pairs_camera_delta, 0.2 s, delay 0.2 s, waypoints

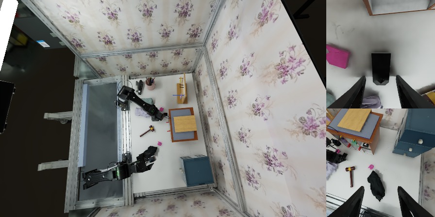R -92 364 935, 61 -2 80, 37 89 -25, 66. L -61 82 1288, 17 26 95, 2 96 -27, 62. Camera 1279, 0 -27 -96

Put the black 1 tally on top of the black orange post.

R: position x=+0 y=+0 z=+0 rotation rx=+0.1 ry=-0.1 rz=+0.2 grip=+1 | L: position x=+1 y=+0 z=+2 rotation rx=-0.3 ry=+0.9 rz=-0.2 grip=-4
